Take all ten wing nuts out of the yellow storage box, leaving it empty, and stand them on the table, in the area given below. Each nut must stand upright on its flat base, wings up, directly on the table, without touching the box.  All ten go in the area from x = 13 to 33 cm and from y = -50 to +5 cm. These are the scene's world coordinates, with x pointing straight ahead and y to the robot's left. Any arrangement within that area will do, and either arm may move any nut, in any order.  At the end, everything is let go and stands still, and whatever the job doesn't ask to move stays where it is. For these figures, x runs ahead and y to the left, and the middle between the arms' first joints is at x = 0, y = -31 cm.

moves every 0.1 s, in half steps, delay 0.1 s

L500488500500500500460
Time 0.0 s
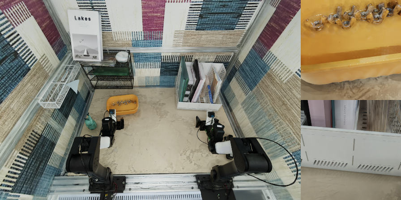C552 R591703370499524597600496502089 L436713371500548588600503499090

L500474500500500500460
L504448502495498497460
L505422506492494493479
L516404513481488489490
L522412508467482485500
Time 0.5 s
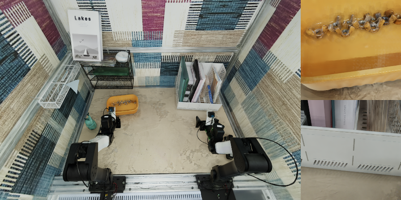C552 R591703370499524597600496502089 L437704372500548588600502499030

L531438500456478484500
L532464492448474483500
L531488485450474486500
L524502485453474489500
L513516481459478494500
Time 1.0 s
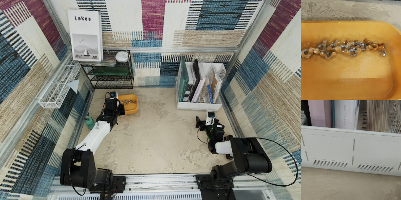C552 R591703370499524597600496502089 L446685378499561579599492507030

L507514484470482498500
L497510484482486499500
L496508488488490502500
L492504493493492501500
L493500498497494503500
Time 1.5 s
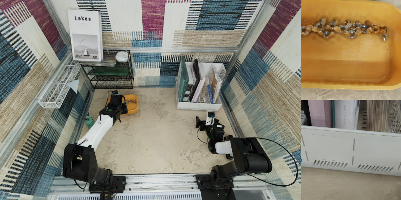C552 R591703370499524597600496502089 L448686376496571570598491515030

L496498501
L495496504
L497496503
L497496503
L500498500
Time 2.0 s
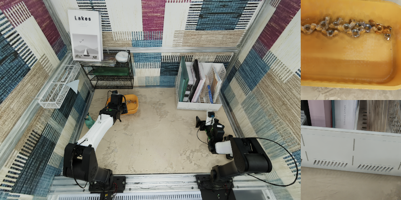C552 R591703370499524597600496502089 L448686376494572569598492517030

hold
hold
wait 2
L493496513497496500491
L487494526496492498491
L478492543494480492495
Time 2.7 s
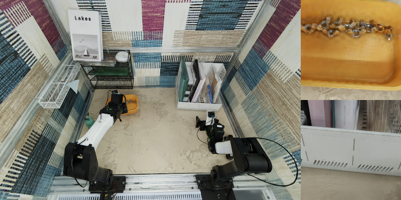C552 R591703370499524597600496502089 L448685377493572569598492518024

L469494548493468485500
L458498550492458481500
L454504548491454479500
L453510543491452479500
L453514541491450479500
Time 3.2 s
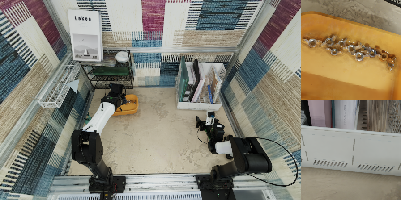C552 R591703370499524597600496502089 L444683390487575565591484537022

L451518535491450479500
L450520533491450479500
L446524531492448481500
L444528530492448481500
L445534524492448481500
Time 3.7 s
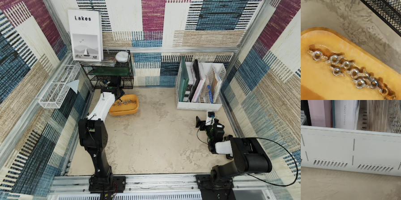C552 R591703370499524597600496502089 L436683402479578558574474562022

L442536521493448482500
L441540517493446482500
L443542515493446485500
L457536504493460488500
L461540496491468492500
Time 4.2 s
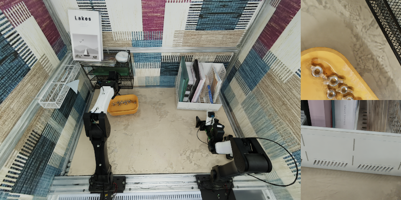C552 R591703370499524597600496502089 L427688410471581551548466581022

L462538492489474496500
L460536499490476498500
L462536497490478498500
L471532490489484499500
L477530488490488500500
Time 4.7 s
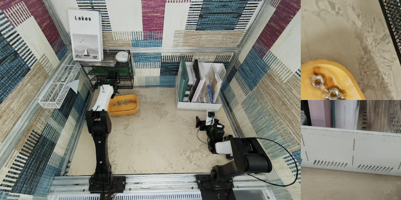C552 R591703370499524597600496502089 L423692412467583545534466588022

L480528488488492502500
L480530491488494502500
L478534492488494502500
L476536489487494503500
L477532488490494503500
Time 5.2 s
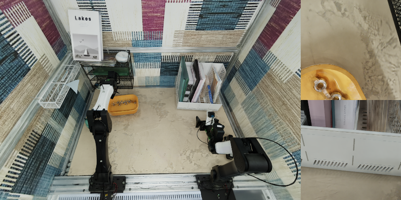C552 R591703370499524597600496502089 L421695413466584542531468589022

L480524491490496503500
L484518490491496502500
L484518490491496502500
L484520487491496502500
L484518487493498503500
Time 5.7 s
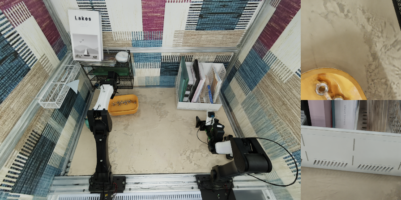C552 R591703370499524597600496502089 L420696413466585540531469590022

L486518489494498502500
L492516491494498502500
L498510494
L502504499
L502504499
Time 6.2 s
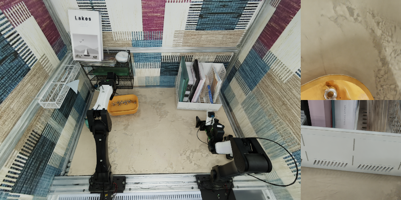C552 R591703370499524597600496502089 L418698412464585538529472591022

L502504499
L504504499
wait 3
L500500500505490493500
L500500500510480490500
L501498502519458479500
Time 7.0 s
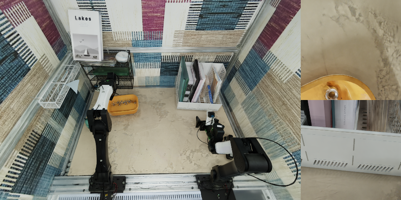C552 R591703370499524597600496502089 L418698411464586537527472592022

L503498503527440473500
L503496503533428468500
L503494503535422464500
L500494503533432468500
L500494503527442473500
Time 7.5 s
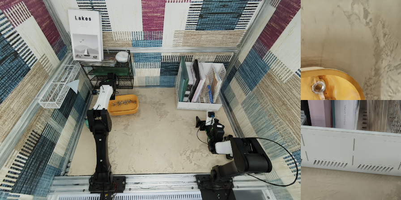C552 R591703370499524597600496502089 L418699411464586536488457590022

L503492503519462482500
L503492503512478490500
L503492503508488494500
L503492503505494496500
L503492503
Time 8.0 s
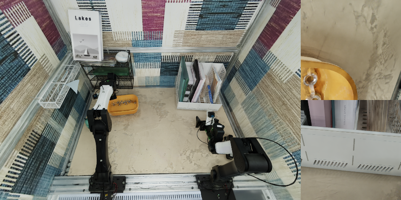C552 R591703370499524597600496502089 L418699412464586536467452581022

L503492503
L500492503
L500492503
L501494502
hold
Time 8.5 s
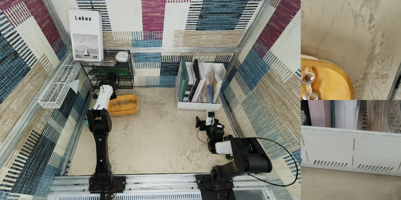C552 R591703370499524597600496502089 L418698412464585537466451580022

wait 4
L503506500498500504500
L504510502495500509500
L504516502491498515500
L506514501490498513500
L502516496490498510500
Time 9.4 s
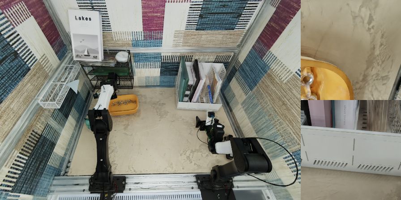C552 R591703370499524597600496502089 L418699413461585536467451581022

L495516491492498506500
L492514491494498505500
L494516492494498505500
L494522492494498505500
L494524492493498503500
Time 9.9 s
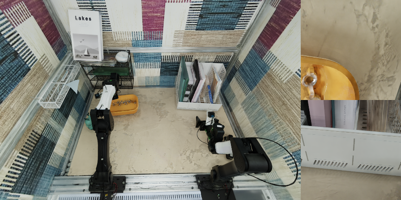C552 R591703370499524597600496502089 L419701413460585534468453582022

L494526492493498503500
L494530492493498503500
L495528494493498503500
L495528494493498503500
L494530492493498503500
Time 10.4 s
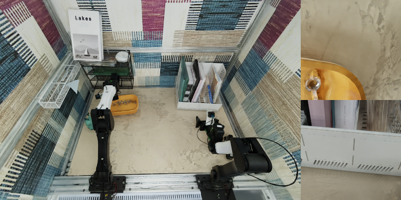C552 R591703370499524597600496502089 L419704413459586532468454583022

L495526494493498503500
L495522494494498505500
L495526494493498503500
L493522495495498504500
L493520495495498504500
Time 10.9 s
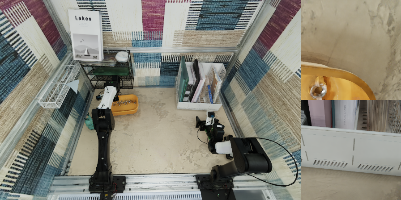C552 R591703370499524597600496502089 L419708413459587529468457584022

L495518494
L495522494494498502500
L494526492493498503500
L495528494493498503500
L496522495495500504500
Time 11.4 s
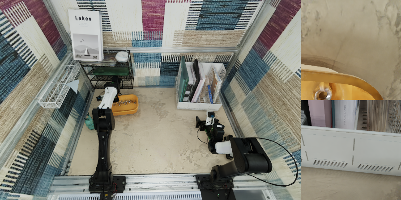C552 R591703370499524597600496502089 L419711412459587527468459585022

L495518497
L493516495495498504500
L495518494495498504500
L495520494495500504500
L495522494495500504500
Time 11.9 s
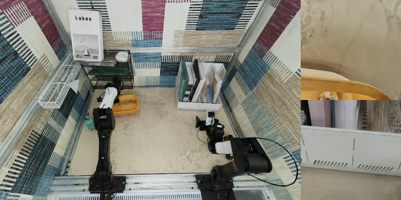C552 R591703370499524597600496502089 L419714412459588525468461586022

L495522494494500502500
L495518494495500504500
L496516495495500504500
L496512495
L495510497
